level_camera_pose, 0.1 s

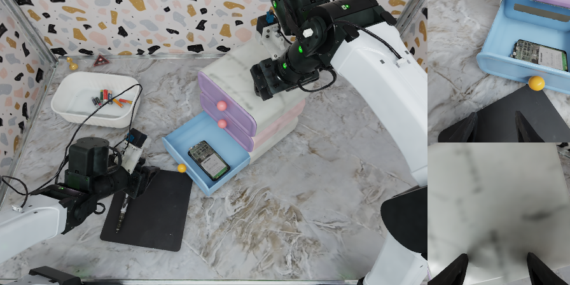R 119 453 400, -16 91 38, 91 -1 41, 66. L -174 631 293, 46 66 59, 82 -6 -57, 44. Camera 697, -1 87 50, 100 2 0
R530613350484591538591499541066 L456658323546566559582494443044

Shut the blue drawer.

R529616350484591537591500541066 L469656322564546561568503427043
